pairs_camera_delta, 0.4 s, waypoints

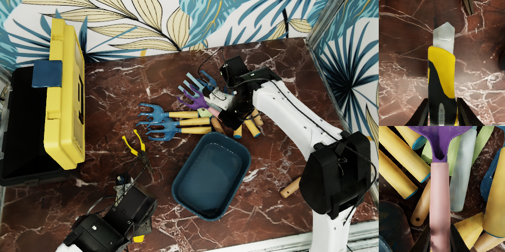R 126 -16 768, -11 33 94, 62 -72 32, 24. L -139 241 649, 4 17 98, 98 -20 0, 34. Camera 757, 0 -40 -92

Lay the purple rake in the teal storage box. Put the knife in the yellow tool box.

R: position x=-8 y=-9 z=-71 rotation rx=+2.9 ry=+3.9 rz=+11.0 grip=-24 | L: position x=-3 y=-49 z=-56 rotation rx=+6.2 ry=-0.7 rz=+0.3 grip=-34
